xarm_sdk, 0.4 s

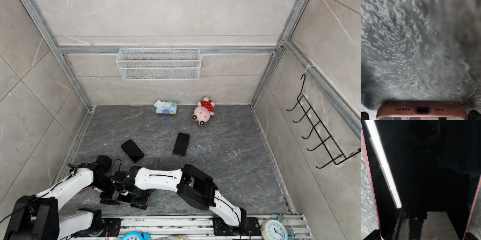R 117 106 25, -1 -2 -100, 98 -20 -1, 71. L 139 227 19, -9 -37 -93, 98 -19 -2, 91. Camera -117 -57 888, 64 -1 -77, -1 -100 0
right.set_servo_cartesian([116.7, 106.2, 24.9, -179.4, 1.2, 78.5])
right.set_gripper_position(660)
left.set_servo_cartesian([138.9, 227.0, 18.7, -178.8, 22.3, 79.4])
left.set_gripper_position(846)

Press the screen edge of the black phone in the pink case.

right.set_servo_cartesian([116.7, 106.4, 25.2, -179.4, 1.1, 78.5])
right.set_gripper_position(612)
left.set_servo_cartesian([141.0, 224.9, 17.4, -179.4, 22.8, 79.1])
left.set_gripper_position(850)
